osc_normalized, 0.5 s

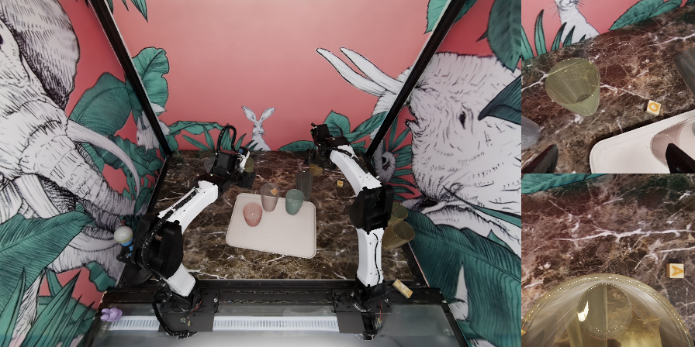R 518 -209 173, 47 -14 -87, -26 -96 1, 81. L 435 125 195, 69 -34 -64, -44 -90 1, 89. Camera -127 64 882, 63 -1 -77, 0 -100 1

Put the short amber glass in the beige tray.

[-0.362, 0.263, 0.104, -0.002, 0.001, 0.041, -0.65, 0.314, 0.056, -0.022, 0.031, 0.083, 0.115, -1.00]
